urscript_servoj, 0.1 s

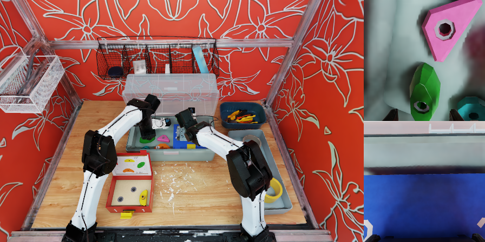R joints 33 112 83 -28 20 27, 446 -94 103, 63 -2 -78, -2 -100 1, 80. L joints -24 136 125 -69 -6 50, 467 118 68, 20 5 -98, -94 -27 -20, 50. Camera -132 -56 877, 64 1 -76, 0 -100 -1
servoj([0.5736, 1.9474, 1.4559, -0.4915, 0.3510, 0.4670]) # right
rq_move(43) # right
servoj([-0.4203, 2.3758, 2.1780, -1.1995, -0.1123, 0.8798]) # left
rq_move(123) # left

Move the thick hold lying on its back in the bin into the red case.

servoj([0.5722, 1.9504, 1.4481, -0.4834, 0.3369, 0.4531]) # right
rq_move(77) # right
servoj([-0.4159, 2.4140, 2.1979, -1.1812, -0.1160, 0.8915]) # left
